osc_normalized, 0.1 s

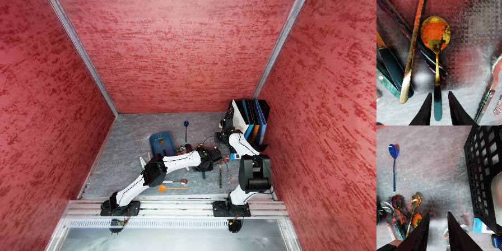R 395 -269 123, 48 12 -87, -1 -99 -14, 31. L 231 -168 26, 18 -11 -98, 4 -99 12, 27. Camera -131 -58 901, 64 -1 -77, 0 -100 1

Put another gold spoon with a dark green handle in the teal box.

[0.000, 0.000, 0.000, 0.000, 0.000, 0.000, 0.32, 0.001, 0.003, -0.001, 0.000, 0.000, 0.000, 0.39]
